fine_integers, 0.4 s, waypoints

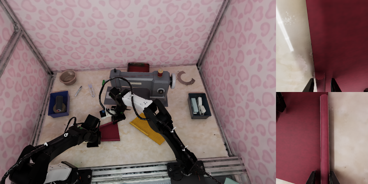R 304 87 18, -29 43 -86, 94 31 -16, 21. L 193 170 20, 15 -22 -96, 99 -3 16, 25. Camera -137 -36 998, 55 -4 -83, -7 -100 0
30410,8678,1830,-15811,-20864,-2432,2105,19255,17043,2015,20828,19799,-626,2458

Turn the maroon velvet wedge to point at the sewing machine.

30512,8792,2036,-15823,-20891,-2426,735,19255,17043,2015,20828,19799,-626,1058
